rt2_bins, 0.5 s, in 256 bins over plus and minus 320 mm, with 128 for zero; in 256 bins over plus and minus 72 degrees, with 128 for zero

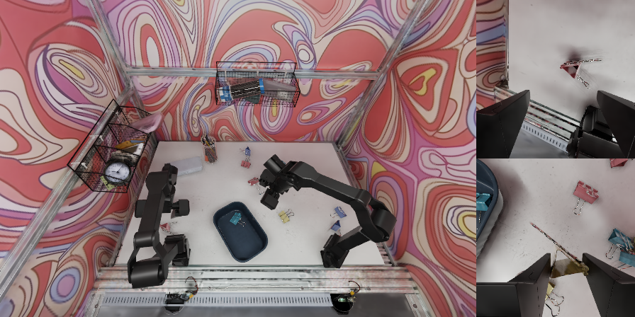R 240 -69 138, 30 20 -93, 84 -51 16, 29. L 112 377 139, -10 33 -94, 21 -92 -34, 69. Camera -206 81 883, 64 0 -76, 1 -100 1

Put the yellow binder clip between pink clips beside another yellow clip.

0 94 105 112 129 127 152 255 128 128 128 128 128 128 47
